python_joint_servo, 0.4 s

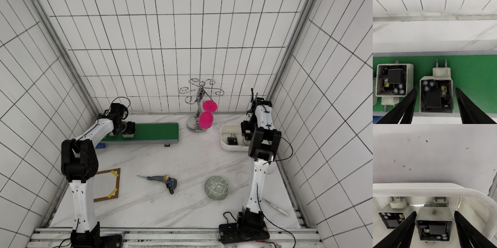R joints -21 146 138 -77 -1 -11, 477 -477 52, 8 0 -100, -16 -99 -1, 70. L joints -8 130 109 -39 -2 -4, 555 234 84, 49 -3 -87, -6 -100 0, 72. Camera -135 -68 860, 67 -4 -74, -9 -100 -2
right.servo_j([-0.364, 2.550, 2.402, -1.352, -0.024, -0.191])
right.gripper.move(0.070)
left.servo_j([-0.137, 2.266, 1.899, -0.689, -0.040, -0.076])
left.gripper.move(0.072)

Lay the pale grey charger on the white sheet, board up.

right.servo_j([-0.364, 2.555, 2.410, -1.369, -0.024, -0.192])
right.gripper.move(0.045)
left.servo_j([-0.238, 1.864, 1.392, -0.363, -0.048, -0.092])
left.gripper.move(0.078)
